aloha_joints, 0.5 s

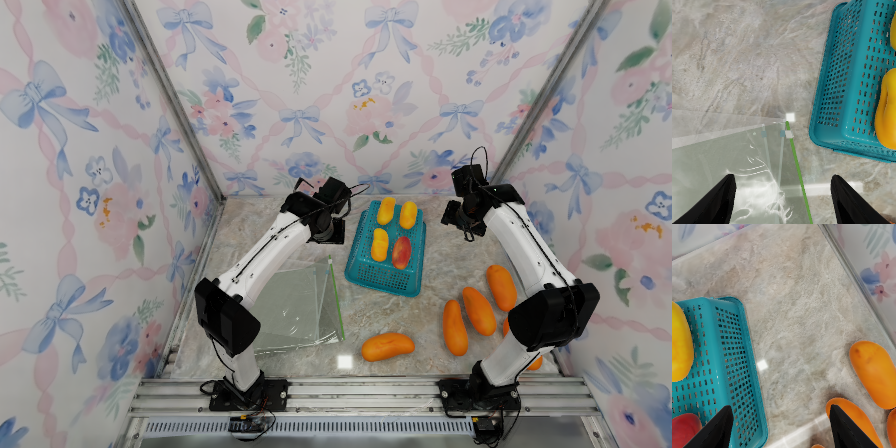R joints 9 99 102 -68 19 32, 406 -299 246, 45 -26 -86, -46 -89 3, 67. L joints -34 102 108 -71 -13 -28, 362 105 249, 46 -4 -89, -7 -100 1, 69. Camera -113 73 882, 63 0 -78, 0 -100 0
[-0.600, 1.779, 1.880, -1.245, -0.235, -0.487, 0.74, 0.152, 1.720, 1.782, -1.188, 0.338, 0.551, 0.73]

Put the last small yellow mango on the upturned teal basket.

done
